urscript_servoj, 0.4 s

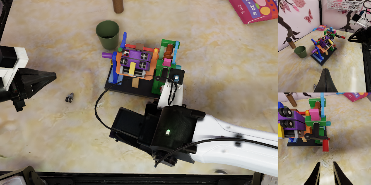R joints 71 91 72 -64 44 80, 207 -57 164, 69 -14 -71, -20 -98 0, 29. L joints 21 66 51 -56 72 69, 250 230 233, 44 -84 -30, -89 -47 0, 0. Camera -2 12 712, 41 1 -91, 1 -100 -1
servoj([1.2345, 1.5906, 1.2559, -1.1105, 0.7671, 1.3929]) # right
rq_move(176) # right
servoj([0.3595, 1.1477, 0.8979, -0.9704, 1.2535, 1.1992]) # left
rq_move(255) # left

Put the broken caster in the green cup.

servoj([1.2263, 1.5868, 1.3938, -1.2790, 0.7409, 1.3516]) # right
rq_move(173) # right
servoj([0.2694, 1.0571, 0.8477, -0.7110, 1.0893, 0.8049]) # left
